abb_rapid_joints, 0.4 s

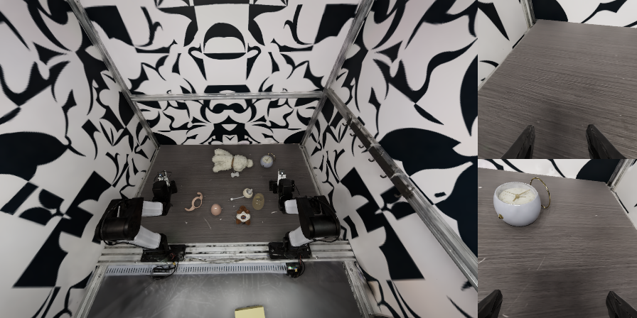R joints 4 87 19 39 12 -4, 363 -320 73, 86 -15 -48, -9 -98 16, 95. L joints 5 88 18 47 -13 -3, 365 361 79, 87 26 -42, 27 -96 -4, 46. Camera -135 -57 893, 64 -1 -77, -2 -100 0
T_ROB_R: MoveAbsJ [3.6,87.0,19.0,38.7,12.4,-3.6], vmax, fine, tool0;
T_ROB_R: g_MoveTo 94.8;
T_ROB_L: MoveAbsJ [5.0,88.0,18.4,46.7,-13.3,-2.5], vmax, fine, tool0;
T_ROB_L: g_MoveTo 46.4;

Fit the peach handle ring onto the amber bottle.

T_ROB_R: MoveAbsJ [-8.2,71.0,18.9,20.0,-16.9,-19.3], vmax, fine, tool0;
T_ROB_L: MoveAbsJ [7.7,75.4,17.6,28.9,-1.4,17.2], vmax, fine, tool0;
T_ROB_L: g_MoveTo 27.1;
